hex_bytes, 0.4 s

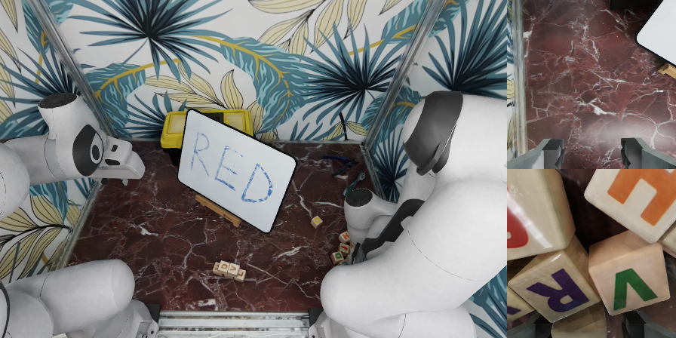R 390 860 323, 34 92 -21, 54 -1 84, 46. L -389 620 439, 0 100 0, 100 0 -2, 44. Camera 882, 1 79 62, 100 -2 0

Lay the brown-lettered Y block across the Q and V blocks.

7FD7FB7FF7F8801804643800800800800800800716
